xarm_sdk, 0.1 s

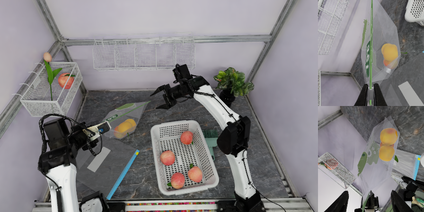R 428 65 253, 5 84 -54, -63 -39 -67, 65. L 264 305 275, 80 -32 -51, -60 -40 -69, 7. Camera -125 53 875, 64 -1 -77, -2 -100 -1
right.set_servo_cartesian([428.0, 64.7, 252.9, -129.2, 30.5, -26.2])
right.set_gripper_position(609)
left.set_servo_cartesian([263.9, 304.6, 274.8, -126.7, -31.0, -90.9])
left.set_gripper_position(65)

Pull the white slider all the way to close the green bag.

right.set_servo_cartesian([416.3, 75.7, 262.6, -127.1, 31.2, -22.8])
right.set_gripper_position(840)
left.set_servo_cartesian([262.2, 300.9, 273.9, -127.5, -30.4, -91.4])
left.set_gripper_position(0)
